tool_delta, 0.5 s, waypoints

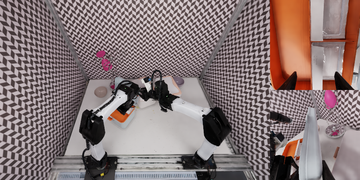R 2 640 503, -83 29 48, 56 32 77, 24. L -98 728 414, -21 97 15, 58 0 82, 66. Camera 878, -3 78 63, 100 3 0

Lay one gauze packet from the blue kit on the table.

R500500500500500499494 L501498500501500500501
